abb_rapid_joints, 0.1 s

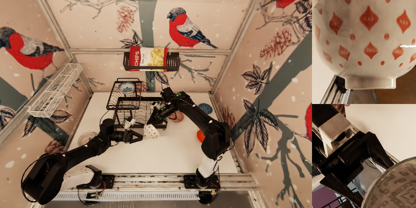R joints 30 101 96 -69 -56 31, 242 1 254, -30 79 -54, -1 -57 -82, 5. L joints -24 67 23 28 66 -57, 185 49 191, -2 -99 -13, -30 -12 95, 69. Camera -139 -32 861, 65 -1 -76, 0 -100 1
T_ROB_R: MoveAbsJ [30.4,100.7,95.8,-69.1,-55.6,30.9], vmax, fine, tool0;
T_ROB_R: g_MoveTo 4.9;
T_ROB_L: MoveAbsJ [-24.3,66.8,22.7,27.9,66.2,-57.0], vmax, fine, tool0;
T_ROB_L: g_MoveTo 69.1;

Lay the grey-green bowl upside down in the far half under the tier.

T_ROB_R: g_MoveTo 0.0;
T_ROB_L: MoveAbsJ [-26.7,68.9,24.6,31.9,62.9,-59.6], vmax, fine, tool0;
T_ROB_L: g_MoveTo 69.9;
